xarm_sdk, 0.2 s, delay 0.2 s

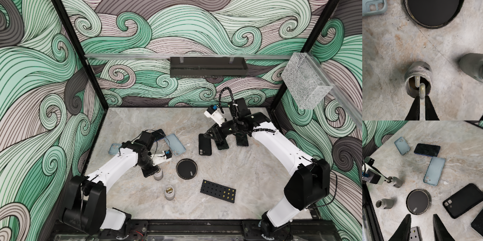R 348 -60 243, 23 70 -68, 77 -55 -31, 30. L 238 188 96, 11 -23 -97, -91 -42 -1, 9. Camera -135 62 908, 64 0 -77, 0 -100 0
right.set_servo_cartesian([348.0, -60.3, 243.0, -155.4, -41.6, 37.4])
right.set_gripper_position(270)
left.set_servo_cartesian([238.3, 187.9, 95.5, -179.7, -15.1, -65.5])
left.set_gripper_position(85)

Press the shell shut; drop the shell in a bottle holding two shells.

right.set_servo_cartesian([347.9, -60.3, 242.9, -155.5, -41.6, 37.5])
right.set_gripper_position(278)
left.set_servo_cartesian([238.5, 187.8, 95.4, -179.7, -15.1, -65.4])
left.set_gripper_position(191)
